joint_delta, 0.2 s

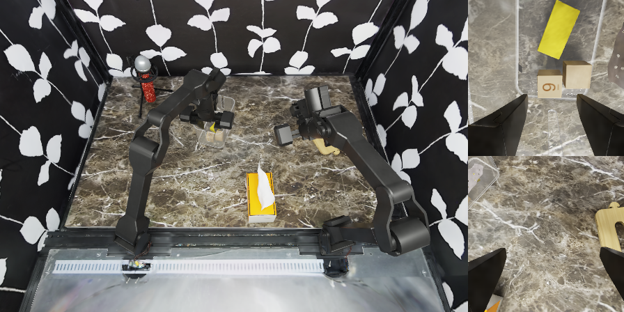R joints 17 74 63 -44 0 0, 322 -203 181, 54 18 -82, 31 -95 0, 86. L joints -28 132 120 -76 0 -15, 404 91 78, 4 -2 -100, -22 -98 1, 45. Camera -152 -13 859, 49 1 -87, 0 -100 -1

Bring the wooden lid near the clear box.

R500500500500500500499 L501447495499503501499
